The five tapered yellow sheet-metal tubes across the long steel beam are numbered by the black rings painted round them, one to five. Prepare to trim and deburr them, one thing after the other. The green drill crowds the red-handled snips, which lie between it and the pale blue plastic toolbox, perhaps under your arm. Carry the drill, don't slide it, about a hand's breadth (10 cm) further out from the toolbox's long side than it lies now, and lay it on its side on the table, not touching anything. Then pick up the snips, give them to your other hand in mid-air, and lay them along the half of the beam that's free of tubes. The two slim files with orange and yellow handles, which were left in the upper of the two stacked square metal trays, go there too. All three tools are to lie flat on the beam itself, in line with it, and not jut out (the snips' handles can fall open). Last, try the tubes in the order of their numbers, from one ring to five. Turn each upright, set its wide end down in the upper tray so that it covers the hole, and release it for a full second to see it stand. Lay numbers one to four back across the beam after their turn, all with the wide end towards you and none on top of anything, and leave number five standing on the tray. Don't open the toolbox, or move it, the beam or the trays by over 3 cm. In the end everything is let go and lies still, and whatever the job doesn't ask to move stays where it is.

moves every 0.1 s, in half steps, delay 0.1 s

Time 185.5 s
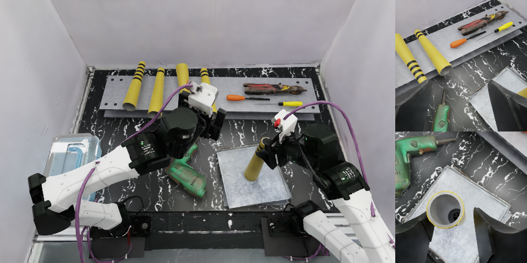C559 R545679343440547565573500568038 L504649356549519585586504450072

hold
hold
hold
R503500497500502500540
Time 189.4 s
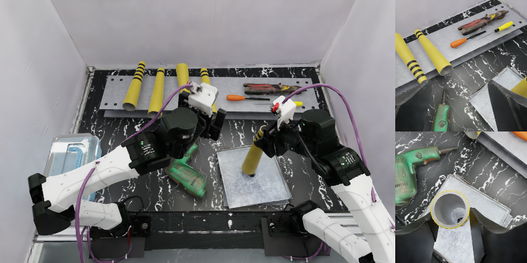C559 R541669348440549563575507565036 L504649356549519585586505450072

R470448521455498523490
R470458521455498523490
R465468532458498524490
R463474537458498524490
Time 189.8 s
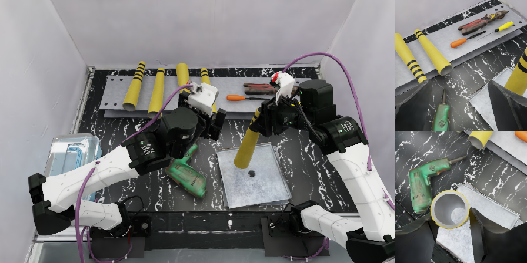C559 R537661357437554555575526561036 L504649356549519585586505450072

R462474544459498526490
R459476554459498526490 L502508504
R459478554459498526490 L505516507
R459476552459498526490 L506522510
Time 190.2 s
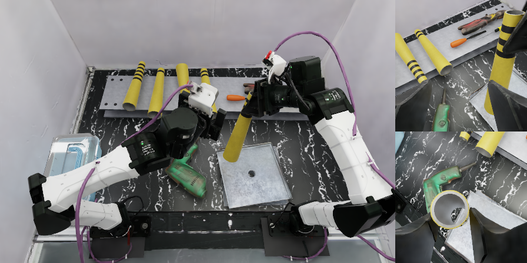C559 R532659368433556549573540555036 L504650356549519585586505450072

R469478530466498523490 L506510510
R473478524468498522490 L508510518502498495500
R476480516467498520490 L511512521503498492500
R476474521470498521490 L512518523503498492500
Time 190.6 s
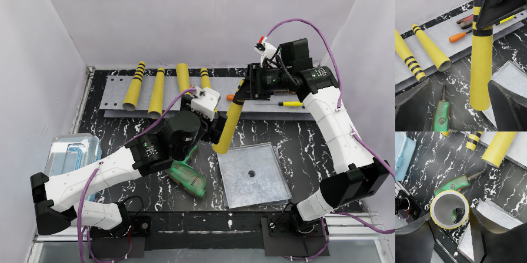C559 R526658378429557542570552549036 L504654356549522584585506448072

R478480520471498519490 L511518526503498492500
R484488509470498517490 L506508526503496492500
R489486494475498513490 L505494522505496491500
R494484490478496514490 L504492520505496491500
